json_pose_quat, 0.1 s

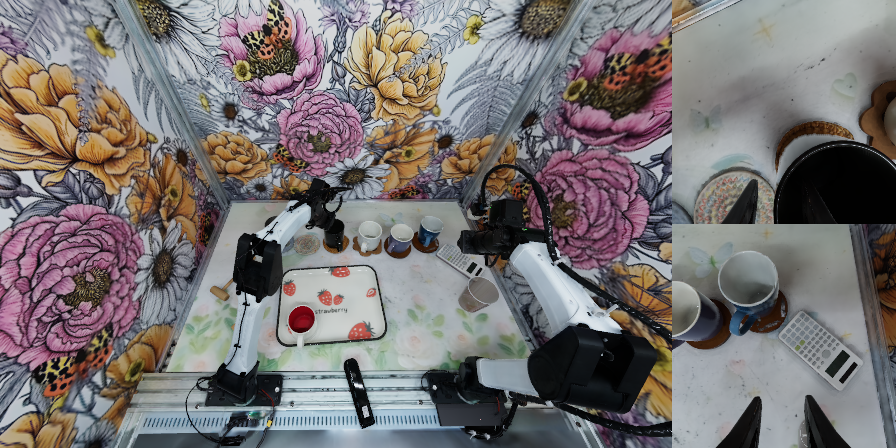R 358 -359 197, 55 -4 -83, -8 -100 0, 32. L 529 90 100, 42 -23 -88, -46 -89 1, 31. Camera -65 58 794, 65 -1 -76, -1 -100 0
{"right": {"position": [0.358, -0.359, 0.197], "rotation": [0.011, 0.956, -0.038, 0.291], "gripper": 0.032}, "left": {"position": [0.529, 0.090, 0.100], "rotation": [0.062, 0.942, -0.228, 0.239], "gripper": 0.031}}

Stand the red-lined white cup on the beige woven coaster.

{"right": {"rotation": [0.011, 0.956, -0.039, 0.291]}, "left": {"position": [0.509, 0.094, 0.146], "rotation": [0.060, 0.942, -0.228, 0.240], "gripper": 0.032}}
